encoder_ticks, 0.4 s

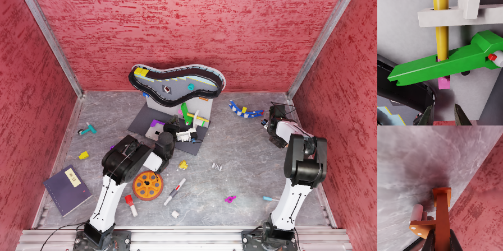R joints -8 116 76 -30 34 -52, 417 -466 59, 20 -61 -76, 54 -58 61, 14. L joints -33 130 58 71 -23 90, 493 52 110, 98 -20 -1, -1 1 -100, 25. Camera -132 21 962, 57 -3 -82, -1 -100 3
1955,3363,2912,1710,2437,1452,14,1668,3530,2708,2860,1782,3072,25

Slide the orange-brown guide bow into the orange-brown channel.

1957,3339,2959,1642,2442,1454,0,1668,3530,2708,2860,1782,3072,25
